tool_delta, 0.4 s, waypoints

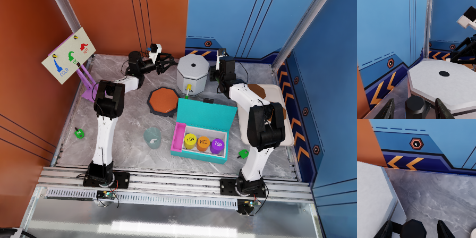R 206 740 676, -6 50 86, 100 0 7, 50. L -28 731 730, 93 -6 35, 35 -2 -94, 49. Camera 913, 2 89 46, 100 -2 0

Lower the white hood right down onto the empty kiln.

R503499500501501499499 L495499502500500501501
